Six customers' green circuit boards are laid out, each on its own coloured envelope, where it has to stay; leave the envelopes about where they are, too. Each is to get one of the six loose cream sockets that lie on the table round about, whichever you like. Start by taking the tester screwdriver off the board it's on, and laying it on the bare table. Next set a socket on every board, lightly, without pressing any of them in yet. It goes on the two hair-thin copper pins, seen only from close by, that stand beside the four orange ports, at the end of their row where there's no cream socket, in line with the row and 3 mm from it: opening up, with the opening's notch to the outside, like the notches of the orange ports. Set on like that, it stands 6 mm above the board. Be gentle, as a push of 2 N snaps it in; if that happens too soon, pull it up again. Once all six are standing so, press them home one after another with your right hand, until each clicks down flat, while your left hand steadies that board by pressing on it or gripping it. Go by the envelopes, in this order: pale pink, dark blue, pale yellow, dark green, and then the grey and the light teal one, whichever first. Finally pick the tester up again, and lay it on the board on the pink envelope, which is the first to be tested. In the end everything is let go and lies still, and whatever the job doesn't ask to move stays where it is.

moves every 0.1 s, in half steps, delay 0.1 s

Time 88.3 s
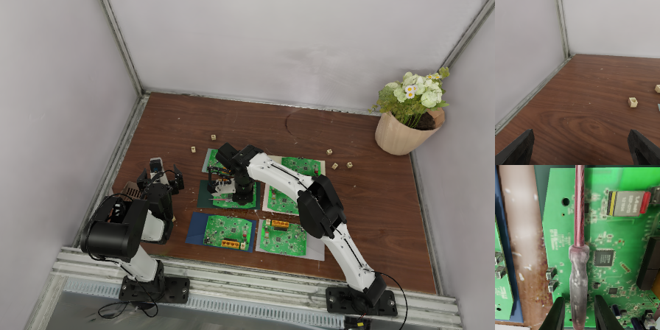C557 R499738366497600498502502600029 L429717386477520595597508522092

R494492499
R494492499
R494492499
R494492499
R494492499
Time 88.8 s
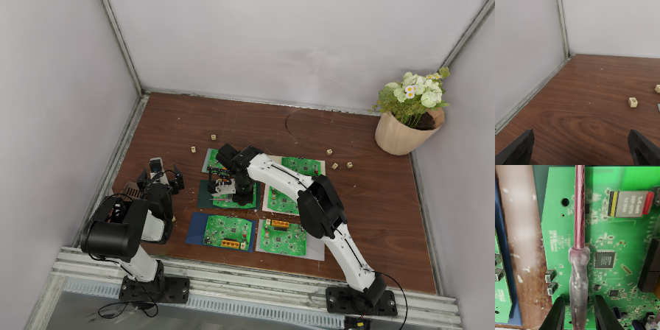C557 R498738366497600498502502600029 L429717386477520595597508522092

R496492499
R498492498
R498492498
R500494498
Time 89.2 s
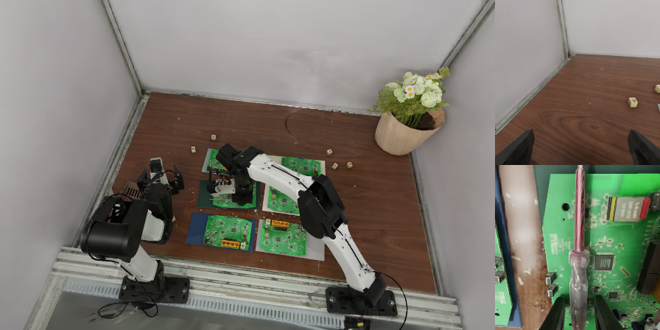C557 R498738366495600499502502600029 L429717386477520595597508522092

R500494498
R502494500
R502494502
R502494502
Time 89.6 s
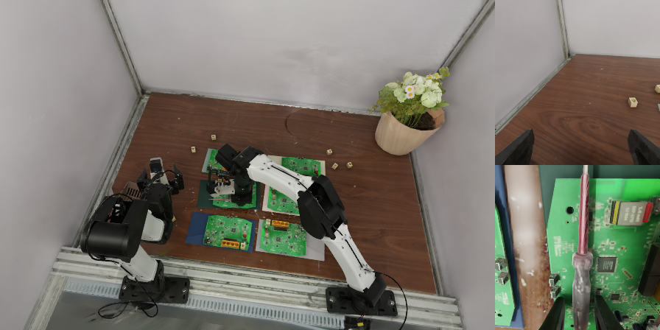C557 R497738365495600498502502600029 L429717386477520595597508522092

R502494502
R502496504
R502496504
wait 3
R502500502502500498480
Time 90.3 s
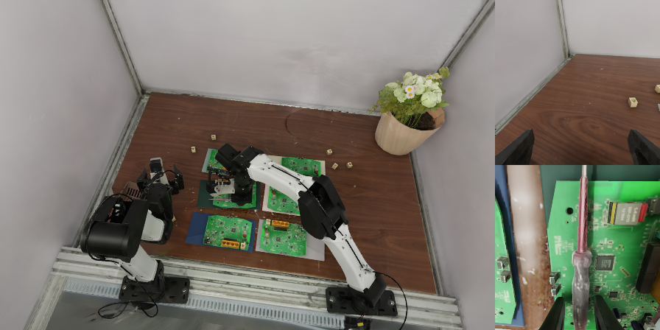C557 R497737365494600499502501600029 L429717386477520595597508522092

R502500502502500498480
R502500502502500498489
hold
hold
